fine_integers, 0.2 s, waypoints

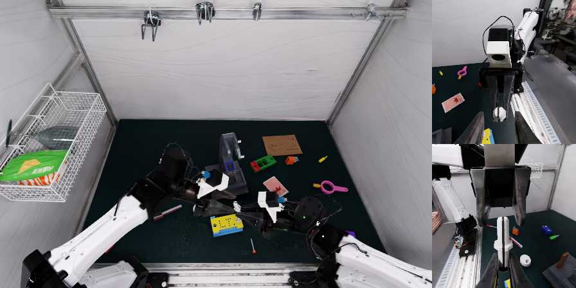R 144 -22 252, 20 98 -3, 98 -20 -4, 11. L 150 9 299, -19 -95 -26, -98 19 1, 40. Camera -121 56 877, 64 -1 -77, -1 -100 1
14422,-2241,25191,-13946,-10925,-13119,1146,14968,928,29944,12383,-14959,9408,3979

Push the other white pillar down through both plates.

14422,-2241,25194,-13945,-10925,-13119,0,15075,-10,29942,12330,-14912,9434,3927
